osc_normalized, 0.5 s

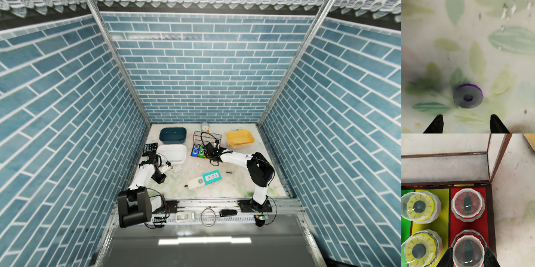R 359 -64 61, 58 -11 -81, -21 -98 -1, 30. L 168 338 41, 1 1 -100, -56 -83 -1, 46. Camera -107 61 891, 63 -1 -77, -1 -100 1

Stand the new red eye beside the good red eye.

[-0.005, 0.001, 0.006, -0.010, 0.014, 0.014, 0.06, 0.005, 0.000, -0.126, 0.005, -0.008, -0.185, 0.01]
